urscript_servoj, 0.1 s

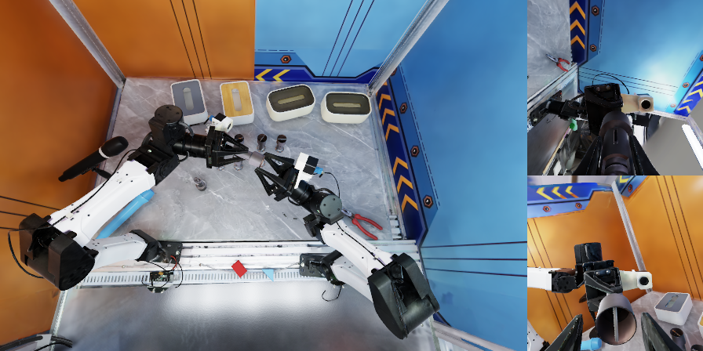R joints 35 72 22 74 -27 31, 239 -45 313, 41 84 36, 90 -31 -30, 54. L joints -25 80 58 8 65 -89, 263 15 314, -1 -99 -10, 20 -10 98, 26. Camera 15 -35 849, 34 -2 -94, 9 -99 5
servoj([0.6162, 1.2625, 0.3814, 1.2869, -0.4729, 0.5354]) # right
rq_move(106) # right
servoj([-0.4321, 1.3905, 1.0169, 0.1400, 1.1351, -1.5605]) # left
rq_move(184) # left

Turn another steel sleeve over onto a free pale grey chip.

servoj([0.6381, 1.3063, 0.4094, 1.2971, -0.4426, 0.5195]) # right
rq_move(108) # right
rq_move(223) # left
